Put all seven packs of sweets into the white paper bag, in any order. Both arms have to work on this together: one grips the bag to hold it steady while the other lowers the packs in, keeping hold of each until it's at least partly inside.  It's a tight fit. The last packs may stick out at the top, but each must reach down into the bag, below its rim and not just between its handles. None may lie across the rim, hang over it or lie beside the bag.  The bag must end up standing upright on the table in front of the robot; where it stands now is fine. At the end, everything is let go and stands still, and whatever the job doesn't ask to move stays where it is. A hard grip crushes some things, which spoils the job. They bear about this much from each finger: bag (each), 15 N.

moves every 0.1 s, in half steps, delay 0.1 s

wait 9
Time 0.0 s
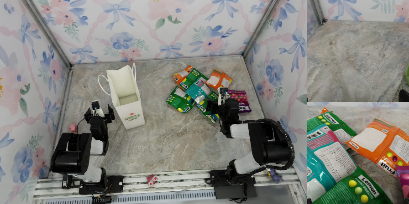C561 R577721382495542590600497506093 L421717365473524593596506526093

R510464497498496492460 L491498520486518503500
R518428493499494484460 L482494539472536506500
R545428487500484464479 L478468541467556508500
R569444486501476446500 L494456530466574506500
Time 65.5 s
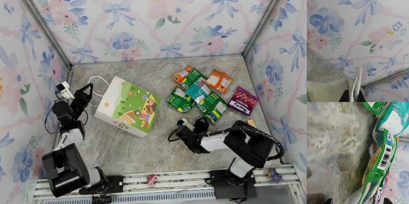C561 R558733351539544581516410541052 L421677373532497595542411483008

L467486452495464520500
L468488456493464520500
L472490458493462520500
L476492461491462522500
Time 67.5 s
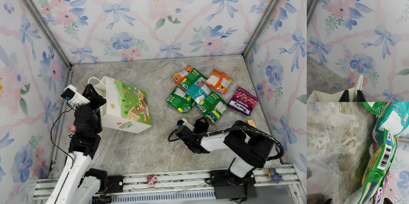C561 R558733351539544581516410541052 L429655358475500597581445521009

L490492493498494504500
L494494494
L496496496
L498498496
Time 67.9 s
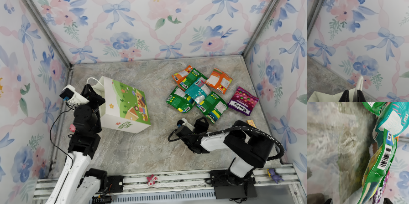C561 R558733351539544581516410541052 L428655357472501596581446524009

hold
hold
hold
hold
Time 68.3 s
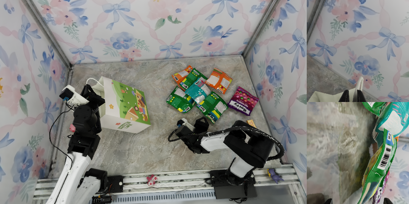C561 R558733351539544581516410541052 L428655357472501596581447525009

hold
L506506504500500500506
L510514509500500500506
L513522515
L513530519
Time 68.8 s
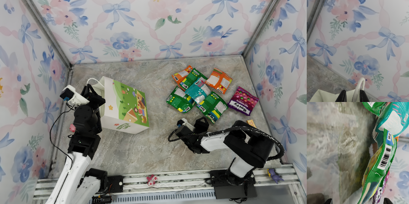C561 R558733351539544581516410541052 L428655357472501596581447524014

L509530515
L505530510
L504528506
L504522506
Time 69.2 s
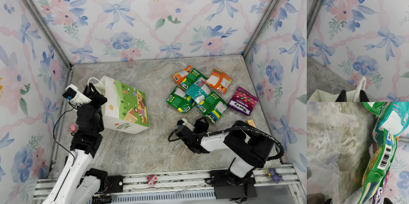C561 R558733351539544581516410541052 L429656358471500596581446524014

L504522504498500500491
L504522504498500500491
L502520504
L502514504
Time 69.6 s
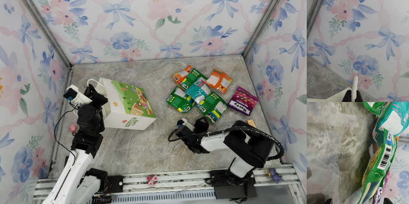C561 R558733351539544581516410541052 L430657359471500596581446524004

L502512502
L502510502
L502510500
L502510500
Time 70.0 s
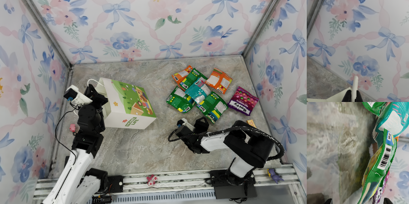C561 R558733351539544581516410541052 L430657359471500596581446524004

L500510500
L500510500
L500508500
L500508500
L500508500
L500508500
L500508500
L500508500
L500508500
L502506500
L502506502
L500504502
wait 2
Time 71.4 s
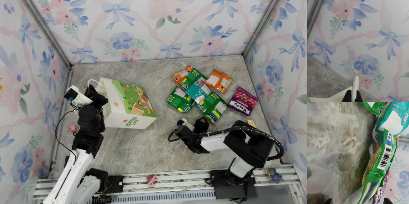C561 R558733351539544581516410541052 L430658359471501596581446525004

hold
hold
hold
L502496500
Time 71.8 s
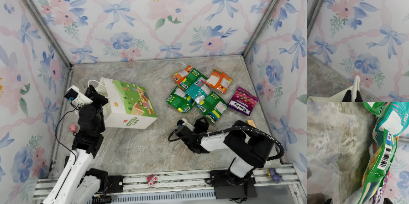C561 R558733351539544581516410541052 L430659359471501596581447525004

L502494500
L500494500
L498494500
L498494500
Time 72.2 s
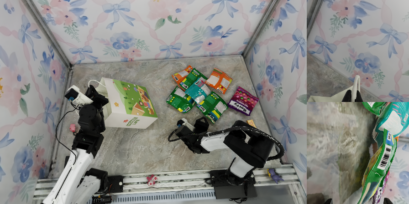C561 R558733351539544581516410541052 L430659359471502596581447525004

L500494500
L500494500
L520478501501500510500
L538460504501502520500
L556448509500502530500
L556436509500498532500
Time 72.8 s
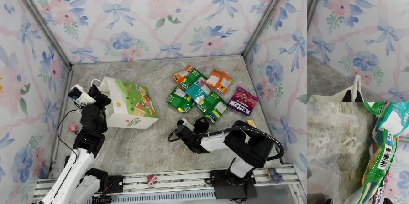C561 R558733351539544581516410541052 L434658360474501597584451523004

L552438509500494534500
L550444509500492534500
L547448511500490534500
L547450515500488534500
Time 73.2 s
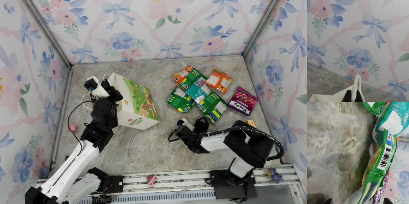C561 R558733351539544581516410541052 L447653363479501598592467520004

L547454519498488534500
L545458521498486534500
L545464521496486532500
L547468523496486532500
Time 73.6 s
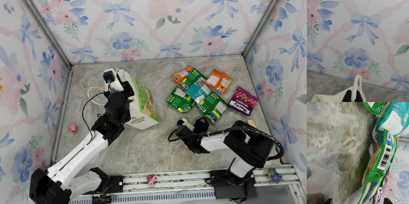C561 R558733351539544581516410541052 L459650367479501598597485520004

L547474523496488530500
L547480523496488530500
L549486521496488530500
L551490521494488528500
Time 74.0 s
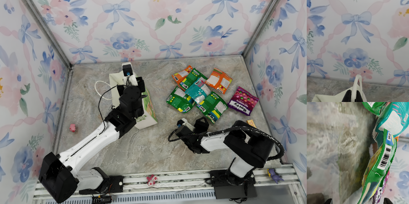C561 R558733351539544581516410541052 L470649372479502598598502521004

L553494521494490528500
L551498523495490526500
L539498518497490522500
L529498514497490518500
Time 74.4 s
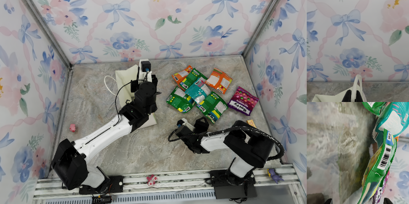C561 R558733351539544581516410541052 L481651376479503598596517520004

L510494507499490510500
L496490502500488506500
L488486499502490502500
L488486499502490500500
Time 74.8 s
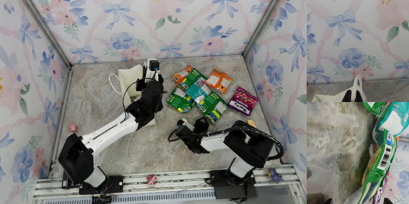C561 R558733351539544581516410541052 L485652378478503598595523521004

L490484499502492498500
L490484499502492498500
L492484500504494498500
L494484498504496496500
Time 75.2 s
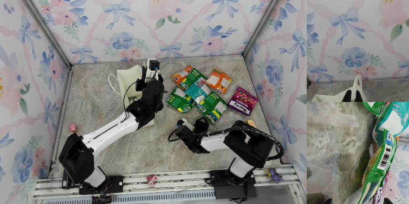C561 R558733351539544581516410541052 L484652378476503597594525523004

L496486498
L500488500
L500490500
L502494500
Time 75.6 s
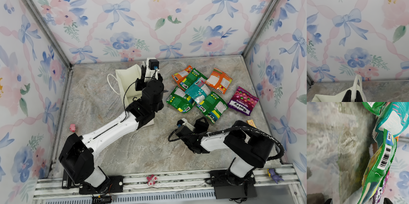C561 R558733351539544581516410541052 L483651377474503596594524525004

L502496500
hold
hold
hold
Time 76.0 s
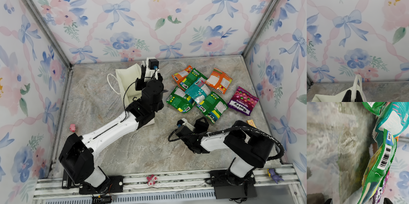C561 R558733351539544581516410541052 L483651377474502596594523525004

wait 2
L500506500
L500510500
L500514500500500498500
L500520500500500496500
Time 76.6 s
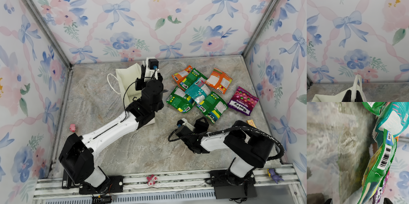C561 R558733351539544581516410541052 L483650377474501597594522525004

L500524498
L500530498
L500530500
L500526500
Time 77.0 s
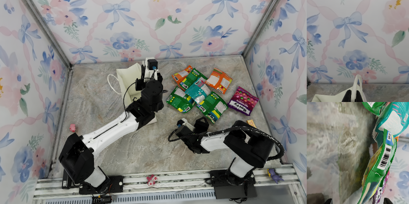C561 R558733351539544581516410541052 L483650377474501597595519526004

L500522500496500502536
L500524500496500502536
L500524500496500504520
L500522500
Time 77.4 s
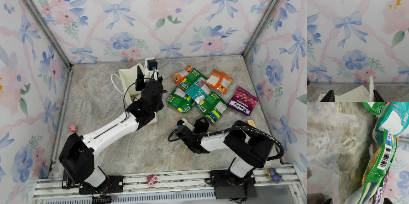C561 R558733351539544581516410541052 L483651377474501597595519526038

L500512500
L500500500
L502462500498502496500
L502428500499504490500
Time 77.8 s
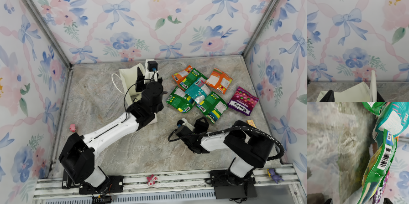C561 R558733351539544581516410541052 L483653377474502596595520525039

L485404517497516490540
L466402532492526492540
L431446544482546503534
L407472549477560509515
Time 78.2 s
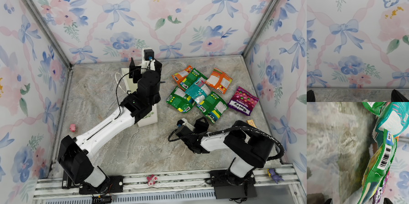C561 R558733351539544581516410541052 L481641382480503598597515519081

L405492519473574508508
L420500491472586504500
L445506445474594501500
L459510412474598495500
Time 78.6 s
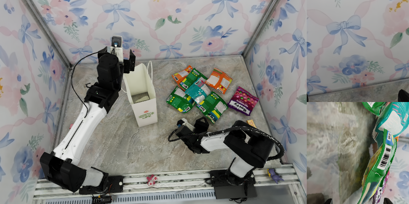C561 R558733351539544581516410541052 L457638388504515599598517494091

L481502377481598489500
L496490356487596481500
L506500352491600481500
L508510358493602482500
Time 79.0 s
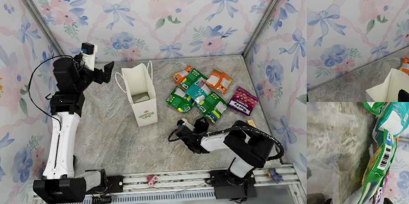C561 R558733351539544581516410541052 L443638375539523589591507458091

L510542392491602489500
L512564423490602493500
L515560447494588496500
L515550451498572494500
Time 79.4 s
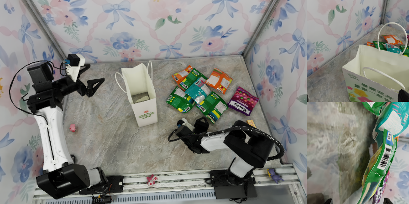C561 R558733351539544581516410541052 L438646366572528564566500425091

L521520443503548490500
L525490443507530490500
L525474449507518488500
L518466465507510488500
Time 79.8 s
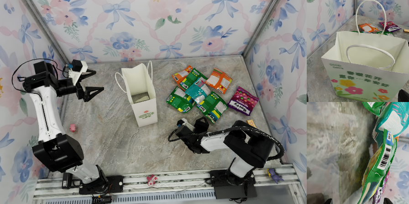C561 R558733351539544581516410541052 L439655363584531544547498412091

L511468477505506488500
L509472482503504488500
L507476486501502488500
L505486490499500490500
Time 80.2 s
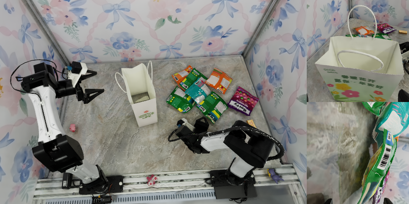C561 R558733351539544581516410541052 L440652360586528542544501410091

L502492496498500494500
L502496498
hold
hold
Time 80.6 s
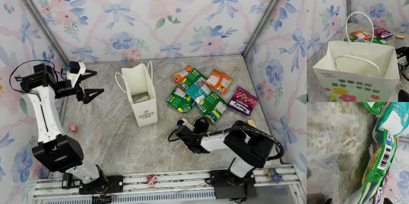C561 R558733351539544581516410541052 L441651359587525542544499410091

hold
R511504521
R522508541
R529512556
R529518560
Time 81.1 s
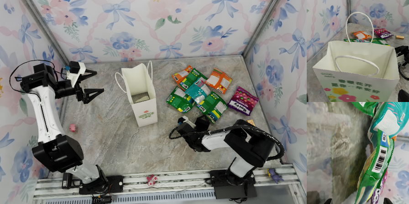C561 R560732355540543581517410539052 L441651359587525542544498410092

R519520557496494502500
R513516555496492502500
R509512555498490504500
R507508556498490504500
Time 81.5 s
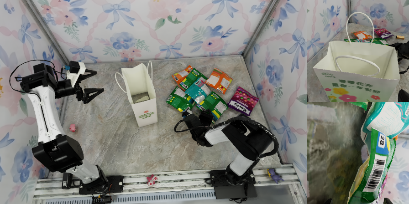C561 R566734363543543579517410540052 L440651359587525542544499410092

R498508542498490504500
R490506529498490504500
R485502517500490504495
R487498515500494506495
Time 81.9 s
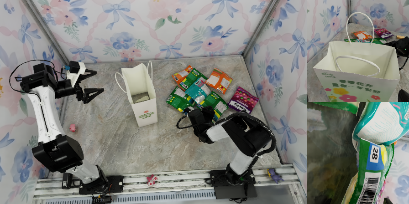C561 R568734368542544580516410541051 L440650359587525542544499410092

R489496515502496506494
R491494516502496506494
R493494516502496506494
R493492516502498506494
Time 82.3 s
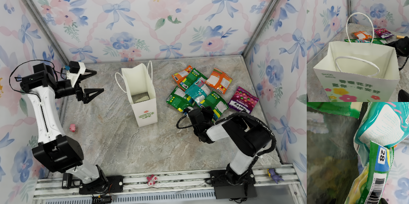C561 R568734369541545580515411542042 L440650359587525542544499410092

R493492516504498506494
R491490514504498506494
R491492512504496506494
R491492512504496506494
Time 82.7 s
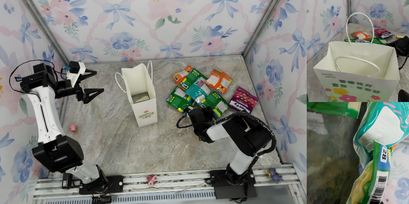C561 R568734369541545580515411542035 L440650359587525542544499410092

R491492512504496506494
R491492512504498506494
R493492512504498506494
R493490512504500506494
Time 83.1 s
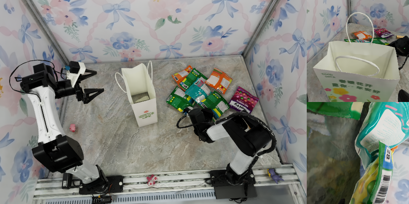C561 R568734369540545580515411543026 L440650359587525542544499410092

R495490510504500504494
R496492508504500504494
R494496504502498502494
R494498502502498502494
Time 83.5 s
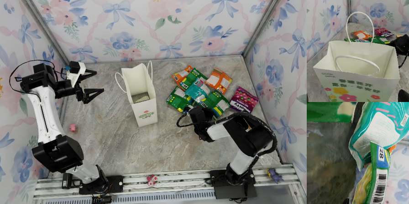C561 R568733370540545580516411542019 L440651359587525542544499410092

R494500502500498502494
R496500500500498500494
R496502500500498500495
R498506498
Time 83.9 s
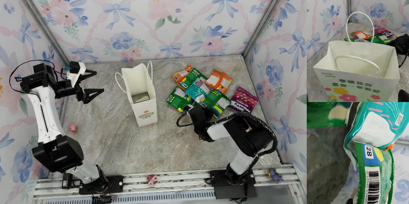C561 R567732371539544581518410540012 L440651359587525542544499410092

R500508496
R500508494
R500508494
R502508494
R504508496
R502508496
R502508496
R502508496
R502508496
R502508496
R502508496
R502508496496500498509
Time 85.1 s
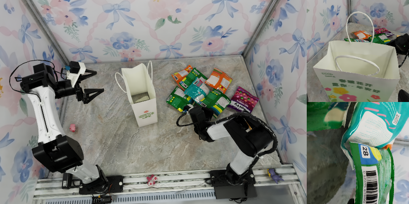C561 R567732371539544581518410540010 L440651359587525542544499410092

R502508496496500498509
R502506496498500498505
R504500496
R504498498
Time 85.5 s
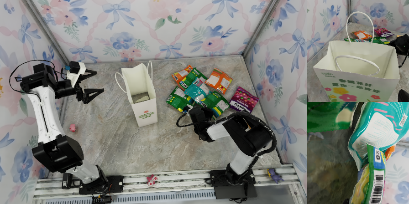C561 R567733371538545581517411542019 L440651359587525542544499410092

R502496500
R502494502
R502494502
R502494502502502500490
R502494502502502500490
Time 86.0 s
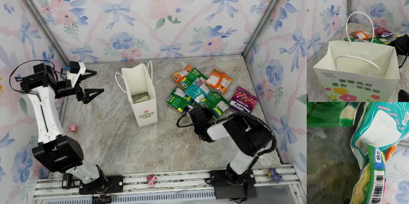C561 R567734370539545581517411542017 L440651359587525542544499410092

R500496500500502500494
hold
hold
hold
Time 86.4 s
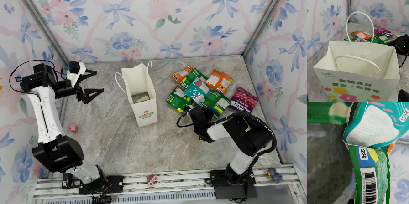C561 R567733371540544581517410541010 L440651359587525542544499410092

hold
hold
hold
hold
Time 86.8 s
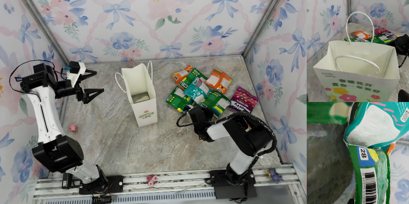C561 R567733371540545580517411541010 L440651359587525542544499410092

hold
hold
R502490500505500510500 L527504512500508500500
R504482500509500519500 L553506521500516500500
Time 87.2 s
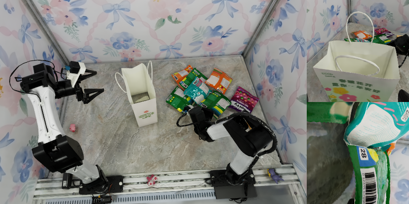C561 R568733370540545580517411542010 L441651359587525542544499410092

R510462495522498541500 L576508530500522500500
R521442491532500562500 L580510539500522500500
R533422492545504583500 L573516546500520500500
R532406498557504597500 L567522552498518500500
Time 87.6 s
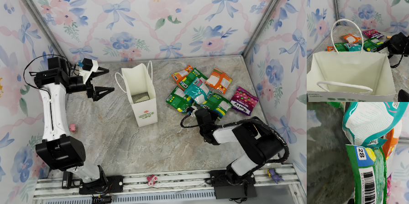C561 R571730367531549582531414539010 L453651361592525531532499405092

R534406504562504604500 L549538547500512500500
R536412506564500606500 L534544538502506500500
R506386504560498600500 L514542527
R476356497559494594500 L507536520
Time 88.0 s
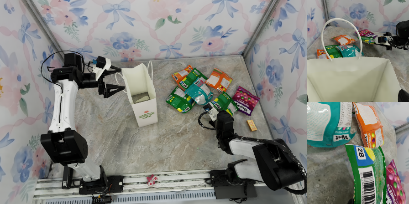C561 R581722364518541589570431518010 L462657366594524523525496403092

R428348490548486579500 L507516512506500502500
R401366482534482564500 L506498508510500503500
R381402477515480547500 L504488506510500503495
R379412475508482535500 L502490504508500502495
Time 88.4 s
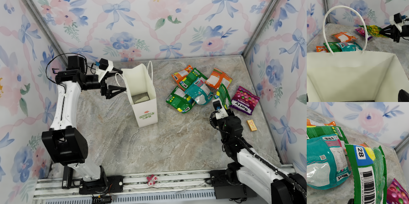C561 R570703361497525597589457514010 L462661368594524523525495403091

R394406462508488529500 L502492502508500502495
R407396451510492527500 L504492502508500502495
R428386434512494527500 L502492502508500502495
R442380425512494529500 L502494502506500502495
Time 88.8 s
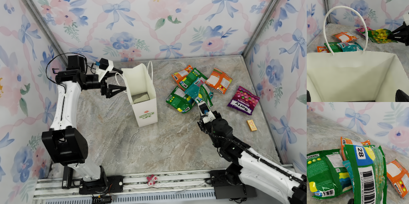C561 R548693352478526594589466530010 L462661368594525523525496403086

R448378423508492529500 L500496502504500500509
R446378427506492528500
R437380438502490528500
R429382446500488530500
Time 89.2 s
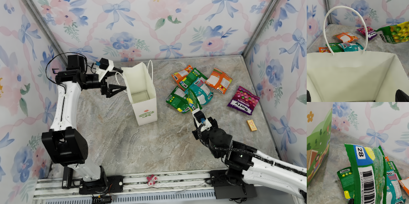C561 R535678337462521590586473543010 L462661368594525524525498403086

R420380459498488532500
R410382467498486530500
R399380474496482532500
R391378480496480534500
